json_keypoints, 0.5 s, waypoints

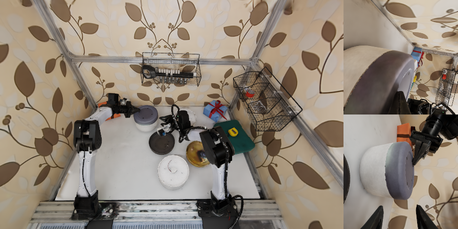R 472 -18 135, 53 79 -31, 31 16 94, 46. L 581 150 129, 38 -81 -44, 22 -39 90, 0. Camera -117 -52 863, 66 -3 -75, -3 -100 2
{"right": {"points": [408.2, -113.2, 172.0, 461.5, -23.5, 104.1, 481.9, -13.1, 166.0]}, "left": {"points": [535.0, 247.1, 182.8, 583.2, 146.1, 138.4, 578.9, 153.9, 120.4]}}

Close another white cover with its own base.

{"right": {"points": [401.0, -111.1, 210.2, 430.5, -24.9, 126.6, 483.6, -44.1, 147.0]}, "left": {"points": [533.1, 247.0, 236.3, 582.9, 146.7, 192.1, 578.8, 154.5, 174.2]}}
